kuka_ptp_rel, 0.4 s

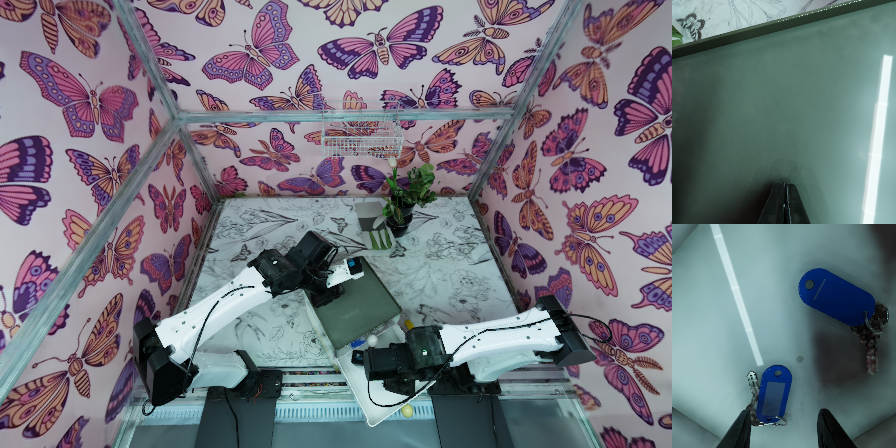R joints 94 72 53 -67 5 16, -1 -94 115, 6 9 -99, 97 -22 4, 43. L joints -48 72 69 -54 17 26, 177 36 223, 13 -58 -80, -98 -21 -1, 0. Camera -153 47 902, 64 0 -77, -1 -100 -1

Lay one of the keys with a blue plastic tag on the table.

R: PTP_REL {A1 0.02, A2 0.02, A3 0.07, A4 -0.09, A5 -0.28, A6 0.07}
R: GRIP(44.4)
